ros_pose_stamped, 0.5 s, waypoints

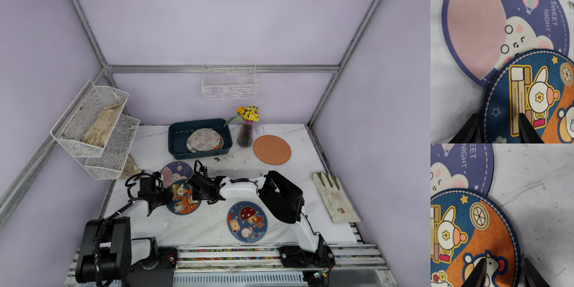R 271 127 20, 38 32 -87, 14 -95 -29, 38. L 259 275 20, 51 -22 -83, 6 -96 29, 40. Camera -131 58 877, 64 -1 -77, -2 -100 0
right_pose: {position: {x: 0.2709, y: 0.1270, z: 0.0200}, orientation: {x: -0.966, y: -0.039, z: -0.201, w: 0.157}}
right_gripper: {position: 0.0383}
left_pose: {position: {x: 0.2590, y: 0.2753, z: 0.0203}, orientation: {x: 0.954, y: 0.067, z: 0.260, w: 0.131}}
left_gripper: {position: 0.0399}

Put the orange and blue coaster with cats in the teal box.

right_pose: {position: {x: 0.2659, y: 0.1407, z: 0.0151}, orientation: {x: -0.962, y: -0.036, z: -0.192, w: 0.193}}
right_gripper: {position: 0.0439}
left_pose: {position: {x: 0.2540, y: 0.2665, z: 0.0409}, orientation: {x: 0.931, y: 0.082, z: 0.245, w: 0.258}}
left_gripper: {position: 0.0394}
